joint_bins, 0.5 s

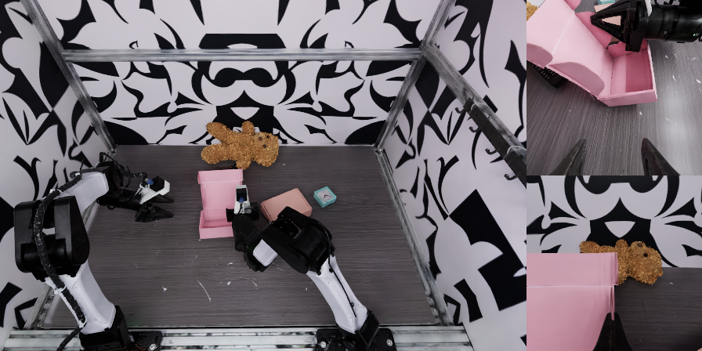R joints 49 133 57 76 45 0, 428 3 108, 100 7 1, 7 -100 -1, 1. L joints 9 108 75 -57 54 91, 359 225 128, 13 -80 -59, -99 -15 0, 52. Camera -120 -52 878, 63 -2 -78, -1 -100 1

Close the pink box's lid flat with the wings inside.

124 140 139 145 123 118 0 119 167 219 80 124 117 160
